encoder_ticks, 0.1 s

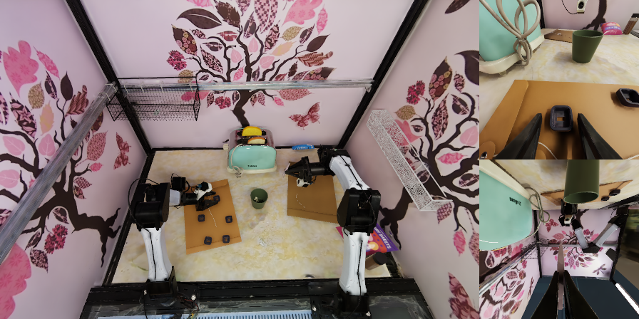R joints 1 137 124 -77 -79 91, 462 -127 209, -2 98 -19, -100 -2 1, 9. L joints 8 124 59 5 66 58, 409 208 24, 32 -88 -36, -94 -34 0, 51. Camera -85 39 907, 65 5 -76, 8 -100 0
2065,3612,3464,1171,1146,3083,9,2142,3464,2716,2100,2804,2713,51

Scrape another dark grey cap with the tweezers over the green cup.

2065,3612,3464,1171,1146,3083,0,2142,3466,2711,2094,2805,2718,52
